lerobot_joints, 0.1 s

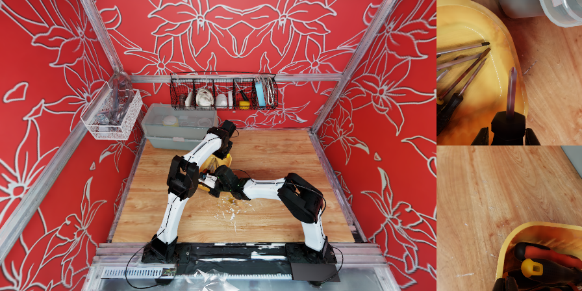R joints 56 117 69 13 -11 -18, 292 155 80, 32 76 -57, 95 -28 17, 0. L joints -30 131 120 -59 -6 -86, 465 57 112, 34 -8 -94, 78 -54 32, 30. Camera -124 78 890, 64 1 -77, 0 -100 -1
{"right_j1.pos": 56.3, "right_j2.pos": 117.2, "right_j3.pos": 68.9, "right_j4.pos": 13.2, "right_j5.pos": -10.8, "right_j6.pos": -18.3, "right_grip.pos": 0, "left_j1.pos": -29.8, "left_j2.pos": 130.8, "left_j3.pos": 120.0, "left_j4.pos": -59.0, "left_j5.pos": -5.9, "left_j6.pos": -85.9, "left_grip.pos": 32}

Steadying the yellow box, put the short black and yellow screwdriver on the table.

{"right_j1.pos": 56.4, "right_j2.pos": 118.1, "right_j3.pos": 68.4, "right_j4.pos": 11.8, "right_j5.pos": -10.5, "right_j6.pos": -18.5, "right_grip.pos": 0, "left_j1.pos": -30.8, "left_j2.pos": 132.2, "left_j3.pos": 122.4, "left_j4.pos": -60.6, "left_j5.pos": -6.3, "left_j6.pos": -87.0, "left_grip.pos": 0}
